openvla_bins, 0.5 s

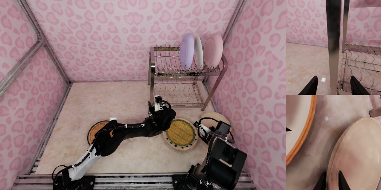R 408 243 908, 19 6 98, 63 -77 -7, 19. L 67 44 897, -27 -68 69, 96 -21 17, 56. Camera 873, -1 -64 -77

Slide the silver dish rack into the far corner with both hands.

122 129 122 128 128 127 0 128 128 128 128 128 128 155
